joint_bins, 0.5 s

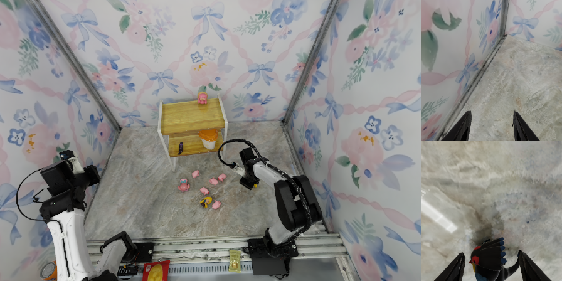R joints 13 92 53 -39 8 -40, 304 -256 35, 22 -8 -97, 77 -59 22, 60. L joints 29 49 59 -43 4 2, 253 433 281, 75 34 -57, 42 -91 0, 50. Camera -100 -71 892, 62 1 -78, -3 -100 -3

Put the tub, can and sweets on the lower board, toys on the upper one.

129 129 128 128 130 127 165 128 128 128 128 128 128 140
